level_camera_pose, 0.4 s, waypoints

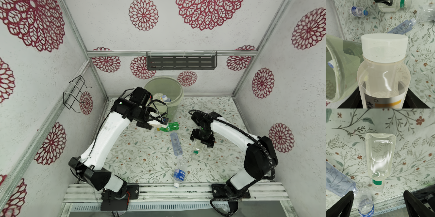R 225 777 363, 1 100 -3, 91 -2 -42, 86. L -56 588 399, 38 87 32, -27 43 -86, 53. Camera 892, 0 77 64, 100 1 0
R556694341501600497591498458086 L486647350538587532473543414053

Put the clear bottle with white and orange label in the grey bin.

R556693342499600500590500456086 L488623380553557563538550422012
